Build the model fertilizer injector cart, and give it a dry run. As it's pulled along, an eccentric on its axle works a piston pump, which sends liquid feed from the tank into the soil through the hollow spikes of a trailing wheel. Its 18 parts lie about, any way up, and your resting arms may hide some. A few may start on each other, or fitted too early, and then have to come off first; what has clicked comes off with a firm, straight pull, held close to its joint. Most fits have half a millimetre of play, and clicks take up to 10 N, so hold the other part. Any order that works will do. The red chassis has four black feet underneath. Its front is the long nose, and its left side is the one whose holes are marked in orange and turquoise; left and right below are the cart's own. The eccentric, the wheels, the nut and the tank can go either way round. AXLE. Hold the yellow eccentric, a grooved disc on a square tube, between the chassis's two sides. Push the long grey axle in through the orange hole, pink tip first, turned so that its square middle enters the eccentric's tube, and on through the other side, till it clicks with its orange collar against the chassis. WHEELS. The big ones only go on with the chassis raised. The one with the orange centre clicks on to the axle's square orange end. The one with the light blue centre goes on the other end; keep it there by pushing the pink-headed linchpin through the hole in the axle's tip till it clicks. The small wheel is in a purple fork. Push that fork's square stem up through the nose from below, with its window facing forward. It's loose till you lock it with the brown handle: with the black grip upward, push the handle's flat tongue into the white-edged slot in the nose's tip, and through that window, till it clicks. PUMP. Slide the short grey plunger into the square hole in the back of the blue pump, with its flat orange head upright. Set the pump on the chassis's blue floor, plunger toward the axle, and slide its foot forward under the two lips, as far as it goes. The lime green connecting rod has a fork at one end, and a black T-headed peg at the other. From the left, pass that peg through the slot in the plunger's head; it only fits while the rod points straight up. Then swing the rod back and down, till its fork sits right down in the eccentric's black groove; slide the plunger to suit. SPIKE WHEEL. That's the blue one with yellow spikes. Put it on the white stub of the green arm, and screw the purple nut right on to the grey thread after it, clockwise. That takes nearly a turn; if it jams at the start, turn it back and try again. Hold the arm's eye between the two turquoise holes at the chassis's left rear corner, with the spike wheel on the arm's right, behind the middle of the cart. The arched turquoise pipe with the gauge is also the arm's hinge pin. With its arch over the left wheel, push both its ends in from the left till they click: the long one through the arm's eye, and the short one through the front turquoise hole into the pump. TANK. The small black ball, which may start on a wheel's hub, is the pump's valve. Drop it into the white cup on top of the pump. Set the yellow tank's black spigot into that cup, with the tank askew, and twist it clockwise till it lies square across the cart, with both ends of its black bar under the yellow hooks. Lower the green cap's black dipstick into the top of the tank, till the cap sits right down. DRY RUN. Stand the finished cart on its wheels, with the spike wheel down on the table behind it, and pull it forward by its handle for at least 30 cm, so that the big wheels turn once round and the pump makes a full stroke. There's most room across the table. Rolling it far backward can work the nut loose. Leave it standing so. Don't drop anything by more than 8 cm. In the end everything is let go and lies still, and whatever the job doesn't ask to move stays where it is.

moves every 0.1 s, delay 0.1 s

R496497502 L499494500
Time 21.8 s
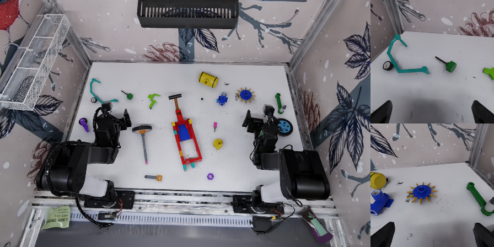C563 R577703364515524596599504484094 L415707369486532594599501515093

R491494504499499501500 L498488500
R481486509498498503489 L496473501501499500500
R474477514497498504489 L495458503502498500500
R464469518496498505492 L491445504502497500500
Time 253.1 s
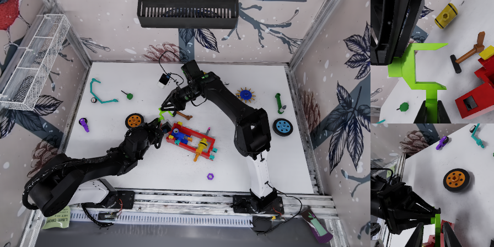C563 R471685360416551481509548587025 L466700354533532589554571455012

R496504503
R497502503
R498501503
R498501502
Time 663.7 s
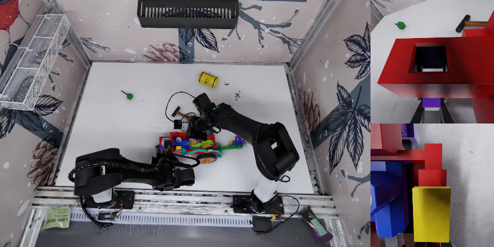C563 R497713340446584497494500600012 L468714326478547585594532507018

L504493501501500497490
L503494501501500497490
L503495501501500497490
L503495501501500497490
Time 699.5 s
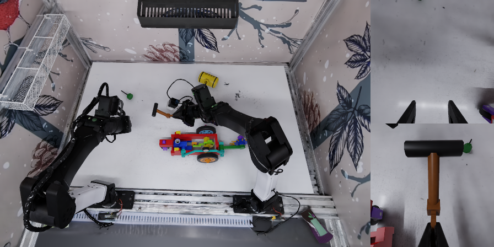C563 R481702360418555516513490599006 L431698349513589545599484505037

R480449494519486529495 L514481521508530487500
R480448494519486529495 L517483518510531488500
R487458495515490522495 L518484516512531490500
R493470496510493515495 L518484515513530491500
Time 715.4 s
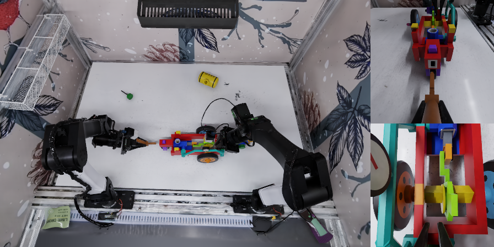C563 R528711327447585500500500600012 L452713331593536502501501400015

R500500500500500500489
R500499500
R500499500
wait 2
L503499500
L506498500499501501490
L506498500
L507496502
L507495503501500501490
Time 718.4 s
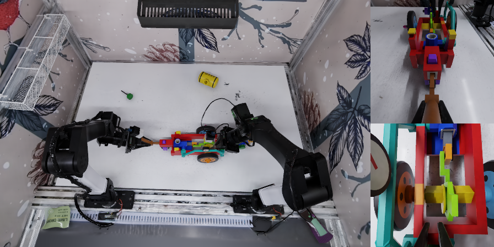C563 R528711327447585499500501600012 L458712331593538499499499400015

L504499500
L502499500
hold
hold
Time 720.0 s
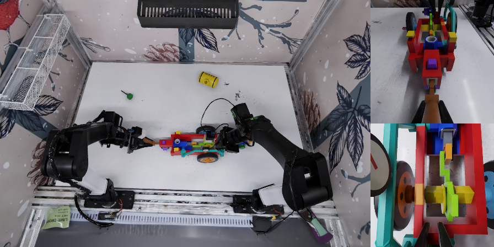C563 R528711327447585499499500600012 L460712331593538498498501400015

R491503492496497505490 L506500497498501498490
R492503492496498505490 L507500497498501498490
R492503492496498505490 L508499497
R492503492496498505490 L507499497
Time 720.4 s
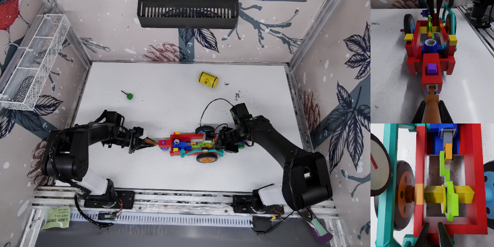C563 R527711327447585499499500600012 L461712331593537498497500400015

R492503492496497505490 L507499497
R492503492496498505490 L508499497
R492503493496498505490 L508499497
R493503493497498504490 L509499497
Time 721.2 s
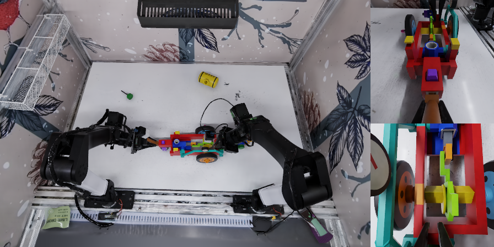C563 R527711327447585499499501600012 L464712331593537499499499400015

R492503493497497504490 L511499496500503498490
R492503493497497504490 L510499496500503498490
R492503493497497504490 L510499496500503498490
R491503493497497505490 L509499496500503498490
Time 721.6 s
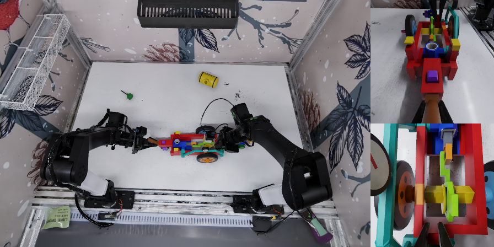C563 R528711327447585499499501600012 L464712331593537500500499400015

R490503493497497505490 L508499496500503498490
R493502494497498503490 L507499497500503499490
R495502496498499502490 L505499498
R497501497499499501490 L503500499500502500490
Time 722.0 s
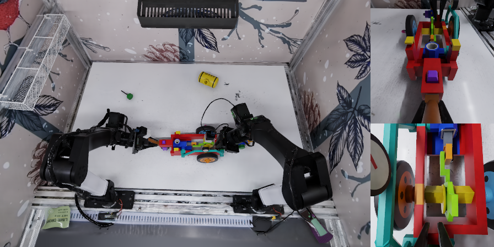C563 R528711327447585499499501600012 L465712331593537500500499400015

R500500499499500500490 L502500500
R502500501500501499490 L501500501500501500490
R504499502501502498490 L500501502500500501490
R503499502501501499490 L500501501
R501500501500500500490 L501500501500501500490
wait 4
L501500501500501500522
L501500501500501500522
L501500501500500500518
L498501501
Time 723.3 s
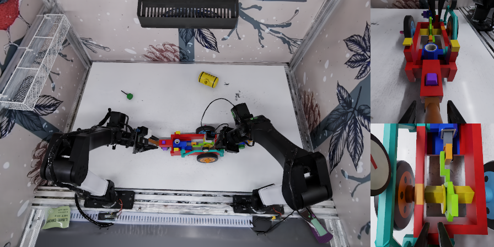C563 R528711327447585499499501600012 L465712331593537498498499400035

L498501501
L498501501
L493499500
L489497500
L480493499
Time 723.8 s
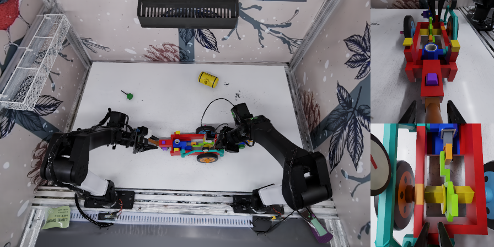C563 R528711327447585499499501600012 L464712331593537499499499400035

L474489499
L470487496
L472488490
L480491485497503499500
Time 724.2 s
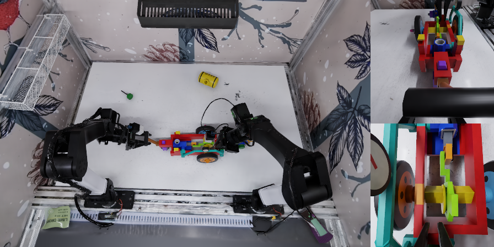C563 R528711327447585499499501600012 L455708335593538503502502400035

L491494484497503499500
L498496486497503500500
R500501499500504501490 L500498490497502500500
R500502498500507503490 L499499493497501500500
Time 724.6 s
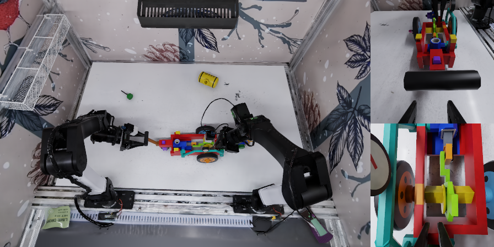C563 R528711327447585499499501600012 L453707332593537500500502400035

R499502496500511503490 L499499495497501500500
R499503494500515503490 L499499495497501500500
R498503494499517503490 L499500497
R497502494499518502490 L499500498
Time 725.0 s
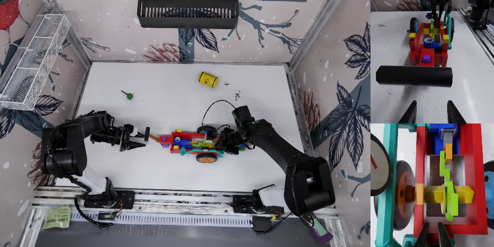C563 R528712326445583505510500600012 L453706331593536499499501400035

R497502495499518501490
R497502495499519500490
R497502495499519500490
R497502495500519500490
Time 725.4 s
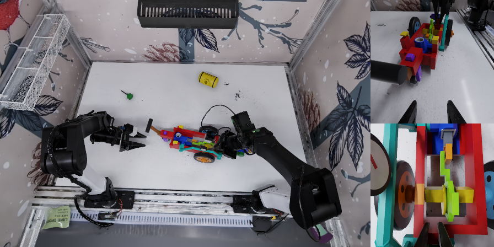C563 R526712325446583514525500597012 L453706331593536499499499400035

R497502496500520501490
R497502496500520501490
R497502497499520501490
R496502497500519501490
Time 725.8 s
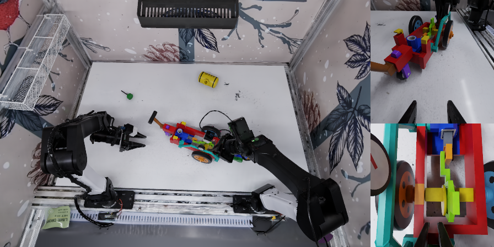C563 R525712323450584522541500591012 L453707331593537498499499400035

R496501498499519499490
R497499498498519497490
R498500499499514498490
R501500499499509499490
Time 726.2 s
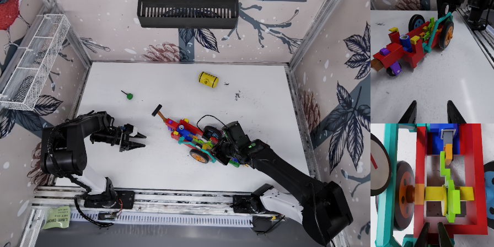C563 R523711323455585528554500584012 L453707331593537498498499400035

R502500500500506500490
R503501500500505499490
R503500500500505499490
R503501500500504499490
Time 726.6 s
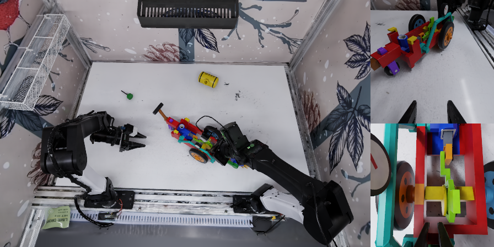C563 R523711323456585529556501583012 L453707331593537498498499400035

R504501500500504499490
R504501500
R504501500
R503501501
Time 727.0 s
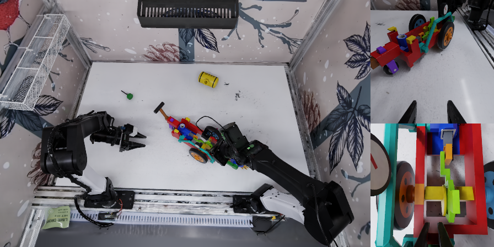C563 R523711322456585529558501582012 L453707331593537498498499400035

R502501501
hold
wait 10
R501501500500500500514
R501501500500500500513
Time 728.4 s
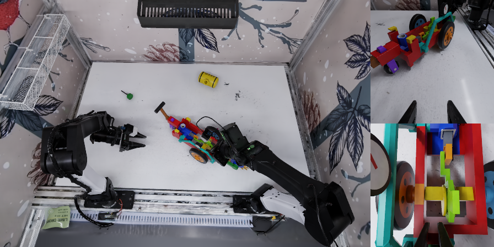C563 R523711322457585530558501581013 L453707331593537498498499400035

R501500500500499500511
R498499499
R497499498500497501500
R497499498500497501500
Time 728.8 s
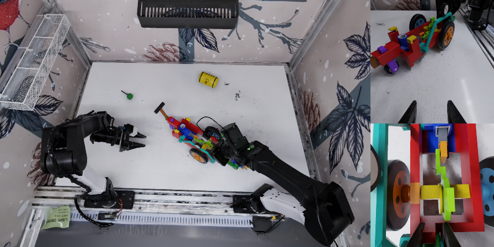C563 R524712323459586531560500580024 L453707331593537498498499400035

R498497498 L499501503499496500500
R498494498 L497501507498492501500
R499492497 L495502512497486501500
R499489498 L495501516496482501500
R499483499 L494501521496478501500
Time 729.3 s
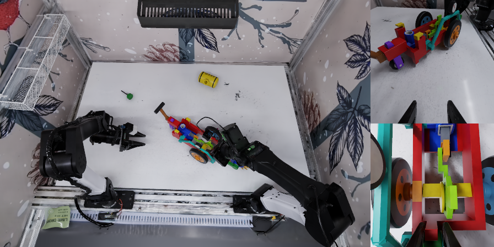C563 R524711322459586530559500581024 L452708333592538507509497400035

R499477500 L492501526496475501500
R500472503501499502510 L490501529496473501500
R501471504501499501510 L489500533496472501500
R501472512502498500518 L489499536497472501500
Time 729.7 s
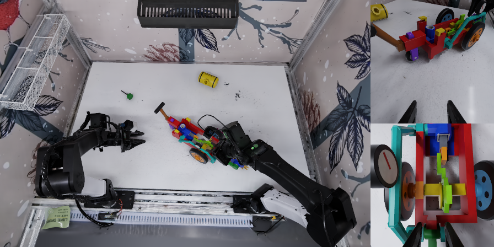C563 R525705322458585531559499581033 L450709338587541526532490406035

R501472519503498498513 L489498536497471501500
R501473528504497497507 L489497535498472502505
R501474533504497496500 L490495533499473502505
R500481526503497497500 L492494527502479502500
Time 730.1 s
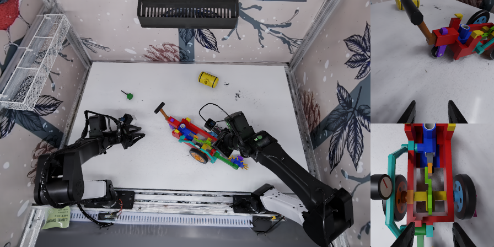C563 R526697331460585535559495580046 L447711347577546544556484419039

R500484529504496496500 L492494524502480501500
R500486532505496496500 L492494522502481501500
R501485540506496495500 L493493522502481502500
R500486544507496496513 L492493522503480502500
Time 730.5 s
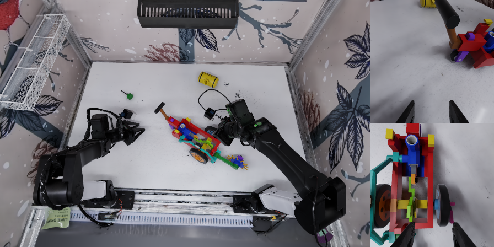C563 R527693341463585537558490581046 L445712352567550555570482430039

R500489546508496495513 L492493522503480502500
R501492547509496495506 L491493522503480502500
R500494535508497496500 L492492517504485501500
R500493538509497496509 L492492518504484501500
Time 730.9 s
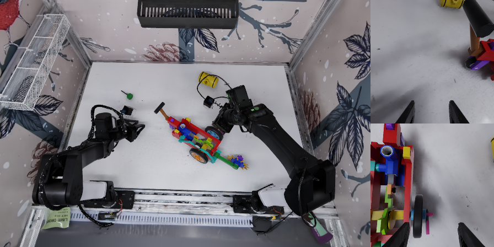C563 R528692353466585540555483582058 L444713356557553563580482443039

R499492543509497496509 L492492519504483501500
R499492553510498496505 L493492521503482502500
R500493541509498497500 L493492518504486501500
R500494540509498497500 L492490520504485501500
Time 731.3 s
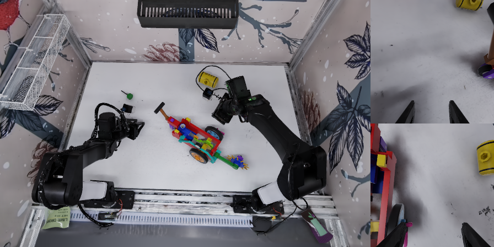C563 R529691364468584544553477582067 L443715359547557568588482455039

R500493542509498496500 L492487523505483501500
R500492553511498496500 L494486526505482502500
R500494541509498496500 L494486522506486501500
R501497540509498496500 L492487522505484501505
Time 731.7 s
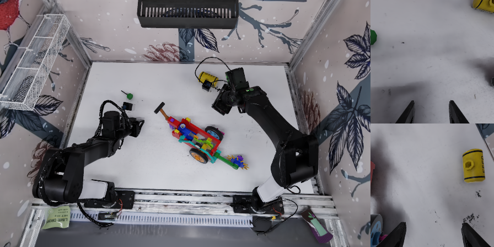C563 R530691376471582549550469581067 L442715363536559572593483467039

R500498543509498496500 L491488522505483501505
R500498552510498496500 L493487524504481501500
R501499541508499497500 L494487520505485501500
R501504539508499496500 L492489519504484501500
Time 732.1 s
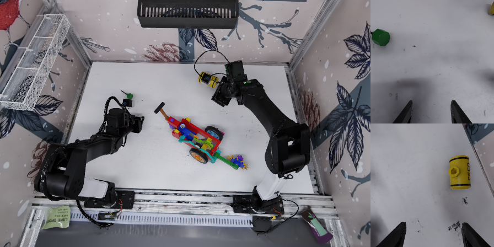C563 R531692387473580553548463580067 L441715367525560576597484480044

R500509540508498496500 L491491518503483501500
R500513549510498496500 L492492520502481501500
R501521549509499496500 L491491521502480501500
R502524546509499496500 L490492521502479501500
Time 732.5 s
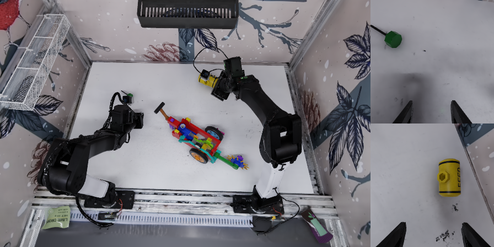C563 R532698397475579556545458579067 L439715372513562577599485495044

R500523543510499496500 L489493520501479501500
R499522543510499497500 L488494521500476501500
R500522544510499497500 L487494522500474502500
R500512535509499498500 L487495523499472502500
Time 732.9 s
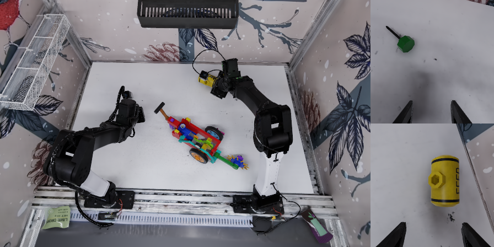C563 R532707407477577559542453578067 L437716378498565576598487514044

R500504524507500499500 L485497521499470503500
R499496515506500499500 L484498519498469503500
R498493513505500500500 L483499517498469503500
R499495511504500500500 L483500516498469504505
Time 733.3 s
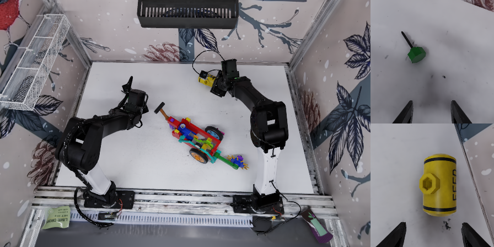C563 R533710411478576562541450576067 L435716386478569569591489540044

R499496510504500500500 L483500514497470504505
R499499508 L486500506498477504500
R500503504 L487499503498479504500
R500504502 L488500502498481505500
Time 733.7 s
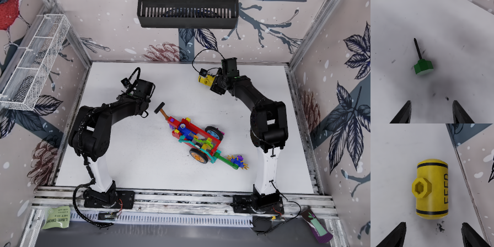C563 R532708413478573564540447575067 L432717392462571559579492560048

R500502500 L490499507499482505500
L492499503499486505500
L492498500499487505500
L492498501499488505500
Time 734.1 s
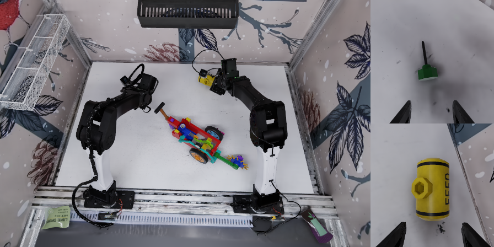C563 R532709413478573564540447575067 L431717395454573551571495571048

L492498504500487505500
L492498504500487505500
L491498503499488505500
L492498500500491505500
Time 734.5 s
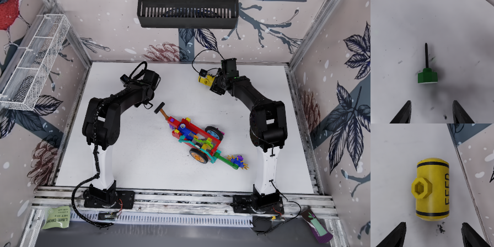C563 R532709413478573564540447575067 L431718397449573545563497578048

L493498497500494505500
L494498496501496506500
L495497498501497506500
L496497500502498505500
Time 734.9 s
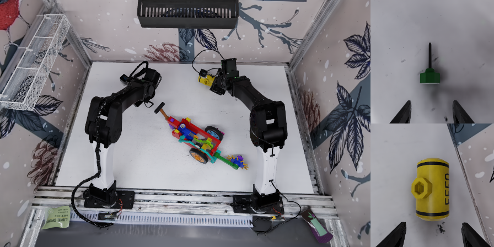C563 R532709413478573564540447575067 L430718396447574542560498580048

L496496501502498505500
L497496501502499504500
L498497501502499503500
L499498501
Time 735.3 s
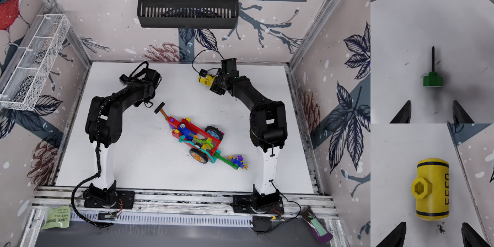C563 R532709413478573564540447575067 L429717397443571542559500581048

hold
L502500501
L502501501
L502501501
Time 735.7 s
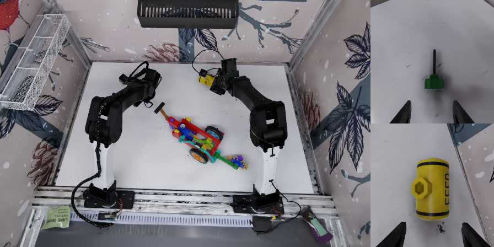C563 R532709413478573564540447575067 L428717397442570542558500581048

L502501501
L502501500
L502501500
L501502500
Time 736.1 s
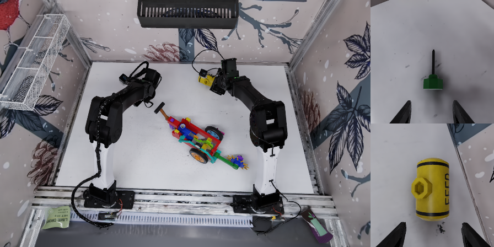C563 R532709413478573564540447575067 L429717397443570542559499581048

L501502499
L500501499
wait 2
R499504503 L498504501
R497508506 L496508502498501500500
R495514513500500500506 L492513505
R493521518499500500506 L489517507
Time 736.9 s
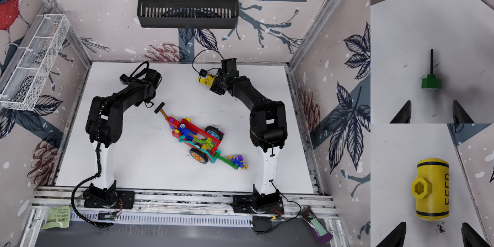C563 R532709414478573564540447574069 L429718398443570543559499581048

R494521516 L490514506
R495522513 L489511505
R495519512 L490509504
R494516514 L491509504
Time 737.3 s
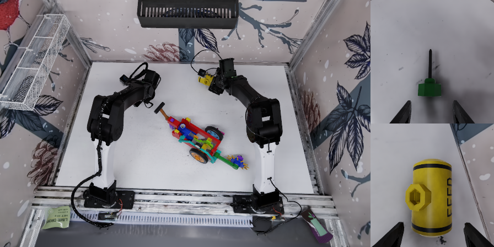C563 R531714418478574564540447575072 L427721400443570543559499581048

R495514511 L492510502
R495514509 L492509500
R495513508 L493508500
R495514508 L494507499
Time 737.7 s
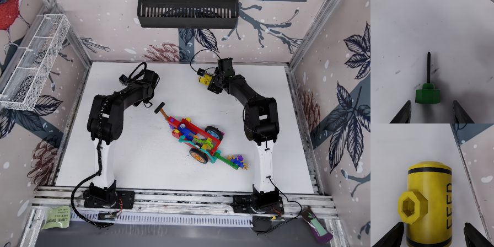C563 R531716421478573564540447575072 L426722401443570543559499580048

R495515507 L494508499
R495516507 L494507499
R495514507 L494507498
R495512505 L494506498
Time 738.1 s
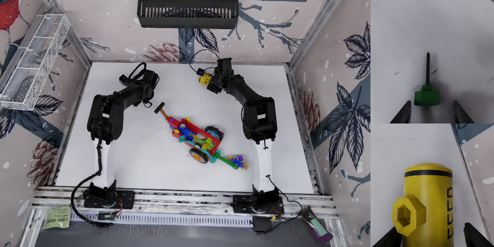C563 R530718423478574564540447575072 L426723401443570543559499580048

R496510503 L495505498
R496509502 L495505498
R496508502 L496505498
R496508503 L497504498
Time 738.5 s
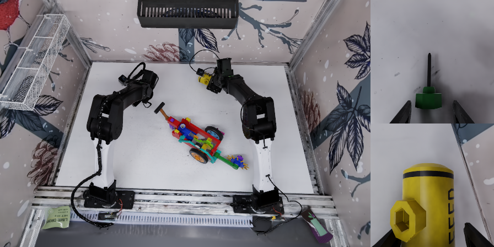C563 R530719423478574564540447575072 L425723401443570542559499580048

R496508502 L499502499
R497506500
R498502500
hold
